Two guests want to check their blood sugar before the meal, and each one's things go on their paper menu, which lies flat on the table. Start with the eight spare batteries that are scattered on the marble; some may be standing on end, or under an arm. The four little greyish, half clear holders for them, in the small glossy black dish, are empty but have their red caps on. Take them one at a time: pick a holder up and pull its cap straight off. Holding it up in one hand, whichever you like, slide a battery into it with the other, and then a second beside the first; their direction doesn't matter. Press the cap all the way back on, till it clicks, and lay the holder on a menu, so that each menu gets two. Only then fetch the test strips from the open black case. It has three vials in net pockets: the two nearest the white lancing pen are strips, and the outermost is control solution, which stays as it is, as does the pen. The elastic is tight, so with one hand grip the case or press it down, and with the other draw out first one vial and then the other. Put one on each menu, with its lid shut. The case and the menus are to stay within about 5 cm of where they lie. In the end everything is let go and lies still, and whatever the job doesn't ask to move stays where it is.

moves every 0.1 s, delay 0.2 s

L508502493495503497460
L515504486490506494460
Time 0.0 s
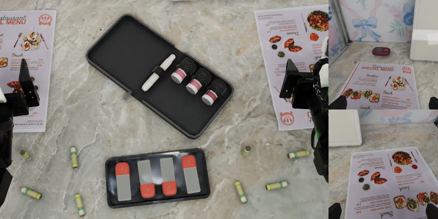C569 R577691349507541591600497493093 L423681343485517597599505514092

L534508469478512487465
L551519454465518482484
L562534442451519481492
L565549433440518483500
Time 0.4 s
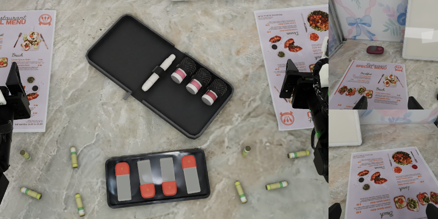C569 R577691349507541591600497493093 L431675338497523597600496504038

L567559421431514489500
L566557412428510494500
L560549408431503502500
L550544409435496510500
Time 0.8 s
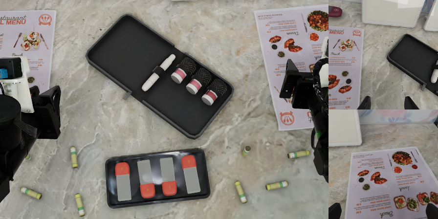C569 R577691349507541591600497493093 L456681324524563574597477488038

L539539413443490519500
L533530420450487525500
L519520437463487524500
L507512451472487521500
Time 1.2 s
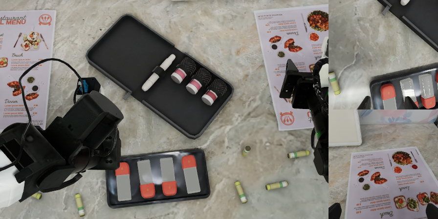C569 R577691349507541591600497493093 L481692301518595525598483496038

L490505467483489516500
L484501479489492511500
L483500486493495508500
L486500489495497507500
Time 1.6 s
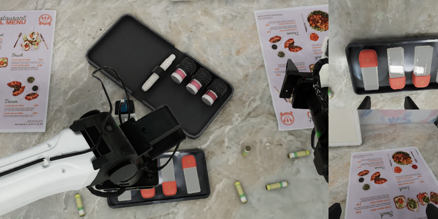C569 R577691349507541591600497493093 L487695292505600507600494506038

L488500491496498506500
L489500493497498506500
L491500494497499505500
L494500496498500503500
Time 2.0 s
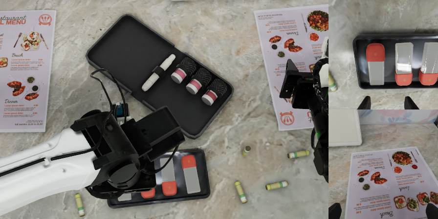C569 R577691349507541591600497493093 L485695291502600504600498509038

L496500497
L498501498
hold
hold
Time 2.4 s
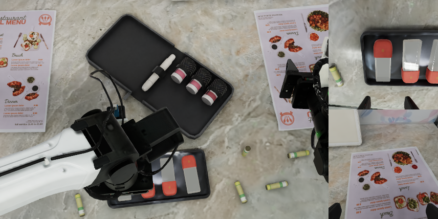C569 R577691349507541591600497493093 L483695289499600502600500509038

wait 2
L499505500
L498509500
L496520501
L495528501
L496532503
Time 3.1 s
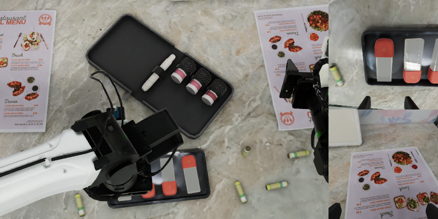C569 R577691349507541591600497493093 L483696289499600502600501509038

L500531504
L504527507502501497500
L505524508502501497500
L505519508502500497500
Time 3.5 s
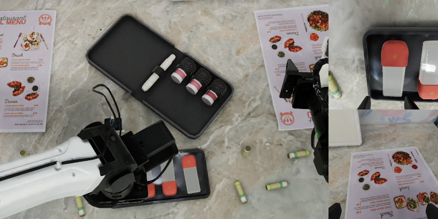C569 R577691349507541591600497493093 L481706287497600501600503509038

L504514507502500497500
L503509506502500498500
L501505505
L500504505
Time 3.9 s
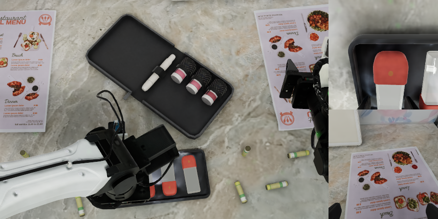C569 R577691349507541591600497493093 L482710288498600501600501508038

L499503504
L498503504
L498503504
L498503503
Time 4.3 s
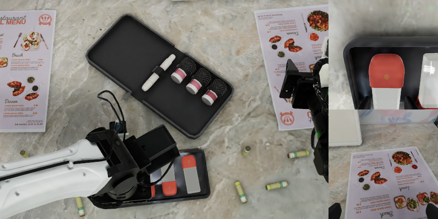C569 R577691349507541591600497493093 L482711289499600502600501508038

L498502502
L499501502
hold
hold
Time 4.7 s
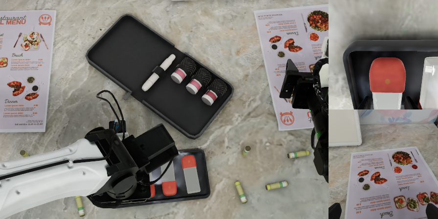C569 R577691349507541591600497493093 L482711289499600502600500508038

hold
hold
hold
L499500500500500500462
L499500499500500500462
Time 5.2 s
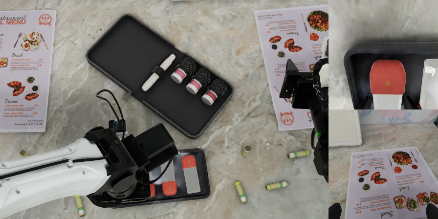C569 R577691349507541591600497493093 L482711289499600503600501508038

L500500499500500500476
L500500499500500500476
L500500500500500500476
L500493499
L500487500
L502473501500501495490
L505460503500502490490
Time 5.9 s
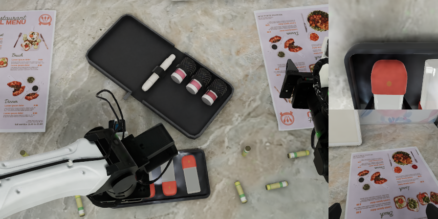C569 R577691349507541591600497493093 L482711289499600502600501508025

R499500499 L514451509502505475490
R498499499500499501500 L520450513502508463490
R486493493502492505464 L524456513505513454490
R475488487504485510464 L530461513508518450490
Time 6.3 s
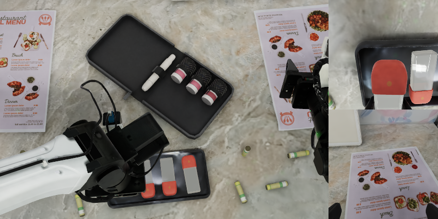C569 R577691349507541591600497493093 L482700292516599505598484507025

R454478477507472518482 L537460514515523447490
R439469472509463524500 L543454517522526445490
R427464467508455527500 L545447519530528445490
R420462464507450528500 L545441521536529446490
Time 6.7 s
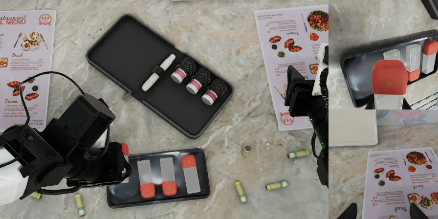C569 R568687343485537592599510513058 L484695296555583508583445495025

R418461460505447527500 L544436521542530448490
R418461456504446525500 L541433521547529450490
R418459453503444522500 L537433519552529454490
R418456452503443520500 L532431517556528457490
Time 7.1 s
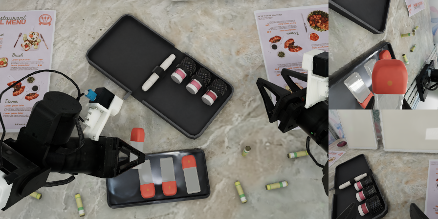C569 R546677334437523575577532555058 L492688302586550512550422462025

R423456455502444517500 L526432513555525462490
R430457455502446514500 L521435508553522467490
R448465462501457510500 L514443503542516474490
R463473469501467507500 L510451500533512480490
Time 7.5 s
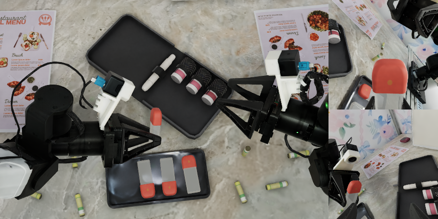C569 R522666321405507530530543585058 L500681308598518506517434427025

R481484479501480504500 L505461498523508486490
R490491488500489502500 L503470497517506490490
R496495493500494501500 L503477498513505493490
R497495496500496500500 L502480499511504494490
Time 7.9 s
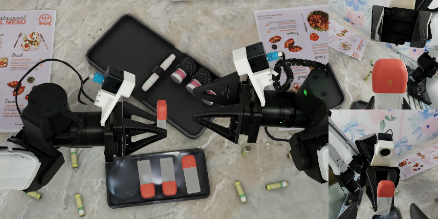C569 R513661314400502505506544590058 L502673309600506502505448414025

R497495498501497500500 L502482499509504495490
R497496498 L502485499508503496490
R497497499 L501491499505502497490
R498499498 L500495499503501498490
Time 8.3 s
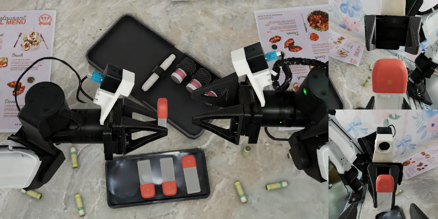C569 R513660314400501503503543590058 L502670309600502500501454411025

R499499500 L500498500
hold
hold
L500502501
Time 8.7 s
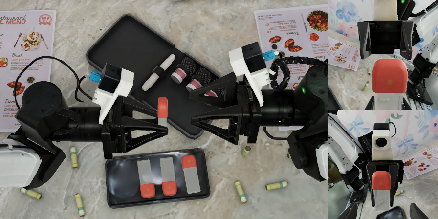C569 R512660313400501502502544590058 L502668308600500498499458409025

L500502501
L500502501
L500502501
hold
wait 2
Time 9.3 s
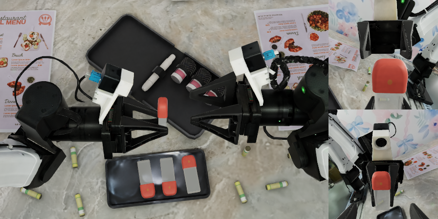C569 R512660314400502502503544590058 L502668308600500498499458409024

hold
R498499499
R496498499
R489498498501500500500
R485498499502501499500
R481498501
R480499504
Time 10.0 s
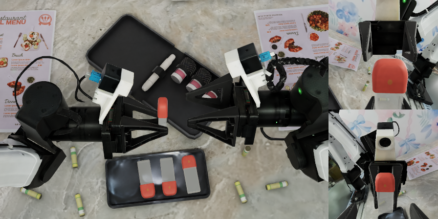C569 R509659312400502499500543590058 L502668309600500498499457410024

R480501506500503499500
R481503507499503499500
R485506508498504499500
R489509509497504499500
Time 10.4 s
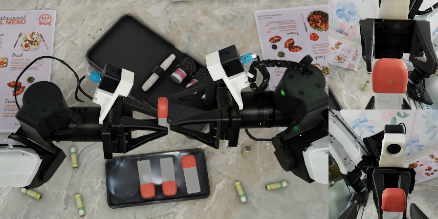C569 R502657311400502498499540592058 L502668308600500498499457410024

R494509508497504499500
R497507508498503499500
R499505506
R499505506
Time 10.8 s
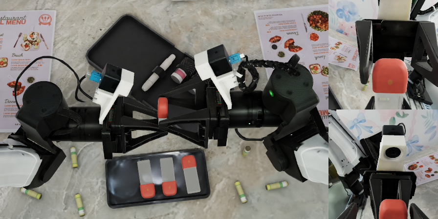C569 R500658311400502500500541591058 L502668308600501498499457410024

R500507505
R500507505
R500506504
R500503503
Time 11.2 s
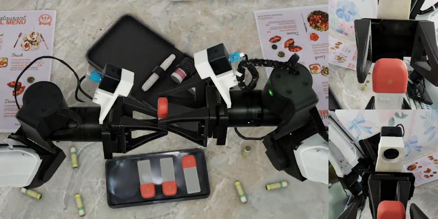C569 R500659312400502500501541591058 L502668309600501498499457410025

hold
hold
hold
hold
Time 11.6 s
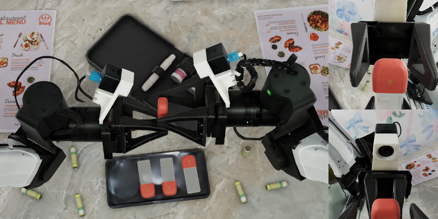C569 R499660313400503501502542591058 L502668309600501498499457410025

R500500500500500500460
R500500500500500500460
R500500500500500500462
R500499499500500500473
R500499499500500500473
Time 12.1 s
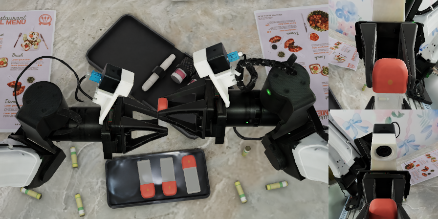C569 R499660313400503502503542591028 L502668308600500498498457410025

R500499499500500500473
R501497500501500501490 L500502499498500501490
R501495500 L500504497497501502490
R501491502504501502490 L499508495495502503490
R501486504505502503490 L499513492492503504490
R502482505507503504490 L499517489490504506490
R502477507509503505490 L498521488488504507490
R502473508511504505490 L498524485486505508490
R502469509512504506490 L497528482484506509490
R502464510514505507490 L497532480482507510490
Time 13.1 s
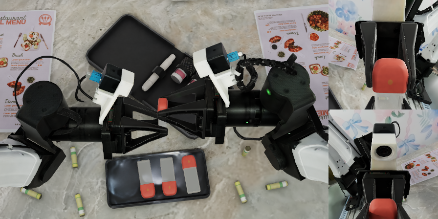C569 R499660313400503502503542591029 L502668308600501498498456410025

R502459511517505508490 L496535478480508511490
R502454513519506509490 L496539475479508512490
R503449515521507510490 L495543473477509513490
R503446515522507511490 L495544473476509513490
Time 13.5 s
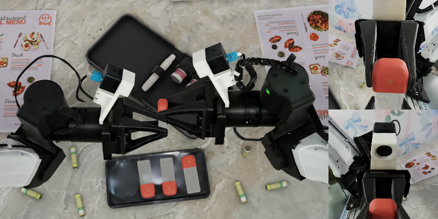C569 R499661313400504502503544590029 L502669308600502497498454411025

R503444516523507511490 L494545472475509514490
R503444516523507511490 L494545472476509514490
R503444516523507511490 L495545472476509513490
R503444515523507511490 L495545472476508513490
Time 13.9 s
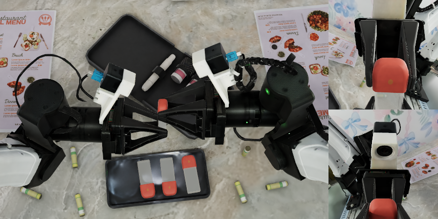C569 R499661313400505502503545589029 L502669308600503496498453412025

R503444515523507511490 L495545472477508513490
R503446514523507511490 L495546471476509513490
R504451511521507510490 L495547470476509513490
R502494494505500503490 L498522480487507507490
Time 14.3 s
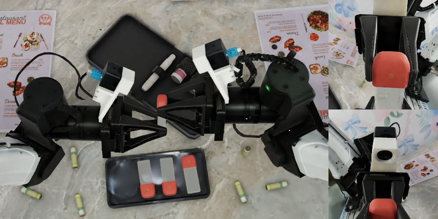C569 R500648319400496508507530595029 L501676306599508494499444417025

R497537493489496495490 L500503489496504501490
R496547496484496492490 L500497495
R496538497486496493490 L500494499503501498490
R498521496491496495490 L500494501504500498490
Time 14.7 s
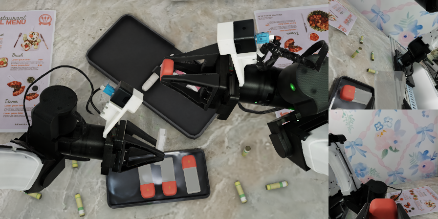C569 R501641319401488511509518598029 L501683300598513486499432427025

R498510496495497498490 L501494502504500498490
R499506497497498499490 L501494502504499498490
R499503498 L501494502504499498490
L500495502503499499490
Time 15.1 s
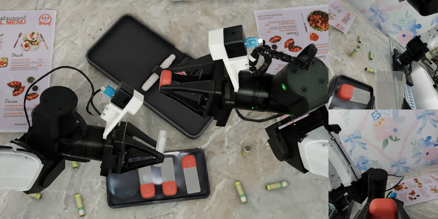C569 R501646318401492509507524597029 L501682300598513486498432426025

L500498501
hold
L500502501
L500503501
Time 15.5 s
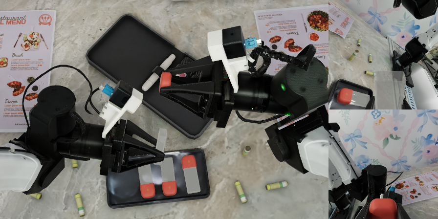C569 R501646318401493509507525597029 L501680300598512486497435424025

L500503501
L500503501
L500502500
L500502500
L500502500
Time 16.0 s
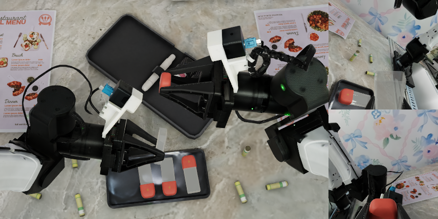C569 R500646318401493509506525597029 L501681301598512487498435424025

hold
hold
hold
hold
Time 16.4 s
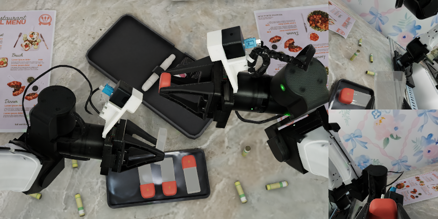C569 R500646318401493508506525597029 L501681301598512487498435424025

R505505501497503497490 L501493505504499497490
R509511502493507495490 L502485510509497495490
R521526503483515488490 L503471519517493491490
R532536506476522482490 L504459527523490487490
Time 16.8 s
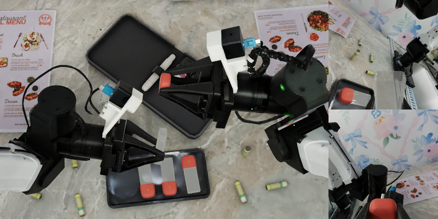C569 R501648317401495510508529595029 L501680301599512488498436423025

R540548509470527474490 L504458526523491487490
R546560512465529467490 L504461523520493489490
R548572510462528460490 L502472515514495492490
R550574507461525456490 L500480511509497494490
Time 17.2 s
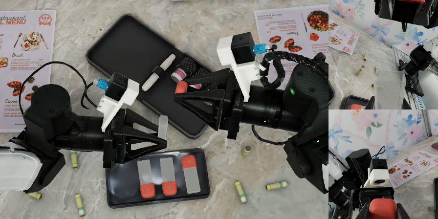C569 R510656318406518529534546582029 L502673306600505495499449414025

R553571502463521453490 L499485508507497496490
R556571498463517450490 L499487507505498497490
R558571494463511448490 L499488507505498497490
R559567490463507448490 L499489506504498497490
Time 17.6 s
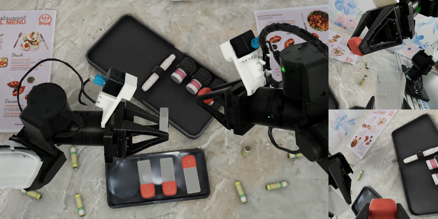C569 R521675323431564534571547553029 L503671307600503497499453412025

R559560486463501449490 L499490506504498497490
R559554485463496450490 L499492505503499498490
R553549484467493456490 L500494503
R548544483471492463490 L500497501
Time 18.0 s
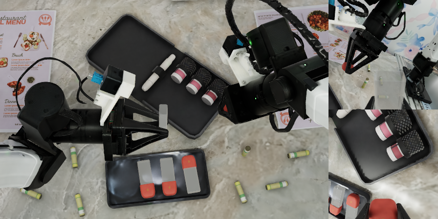C569 R535696325474596508591521535029 L502669308600501499499456410025

R536535482480493475490
R524526485487494484490 L500502499
R515514489493496492490 L500502499
R510508492496497495490 L500502499
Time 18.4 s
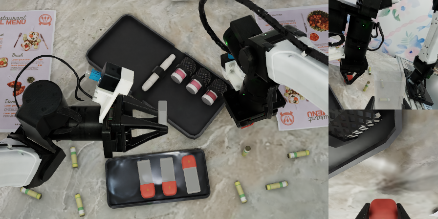C569 R545710323503599486593502537029 L502668309600501499499457410025

R507505492496497497490 L500502499
R506503492496497498490 L500502499
R505502491495498498515 L500502499
R505502490495498498515 L500502499
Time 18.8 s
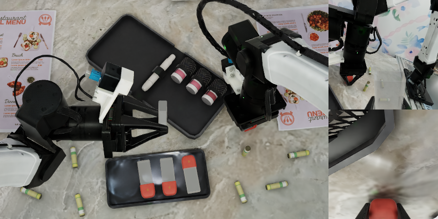C569 R546712323505599487593500538029 L502668309600501499499457410025

R506502490495498498513 L500502499
R506502490495498498500 L500502499
R505502491495498498500 L500502499
R504501492496499498500 L500502499
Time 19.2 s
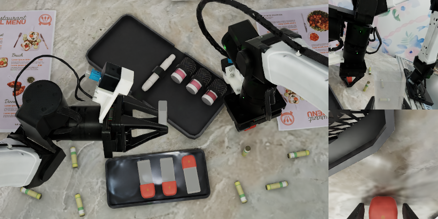C569 R546712323506599486592500538042 L502668309600501499499457410025

R503494494497499499500 L500502499
R502486497 L500502499
R502474496499497506500
R501464496500494513500
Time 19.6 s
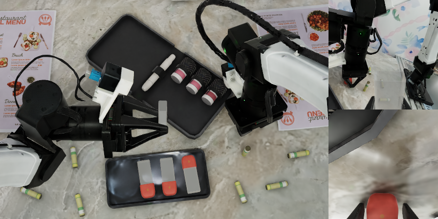C569 R548712320508598482592500540042 L502668309600501499499457410025

R500460492503488527500 L500502499
R500461487505483539500
R499470479510478547500
R495478478516474551500
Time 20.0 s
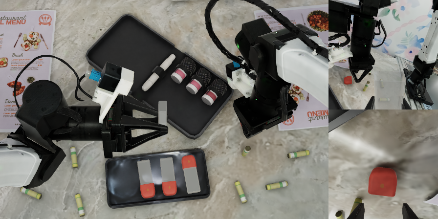C569 R551704317493598480587516547042 L502668309600501499499457410025

R490483481528474551486
R487483488538475551486
R487484493549478546493
R489483499556481542500
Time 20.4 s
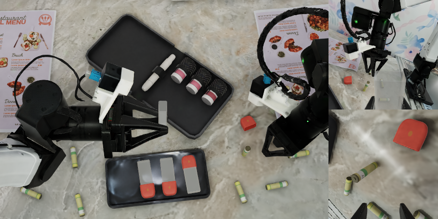C569 R554703305453587484563545563029 L502668309600501499499457410025

R491485502561485535500
R493485504563488530500
R494484508556491522500
R496483512548494516500
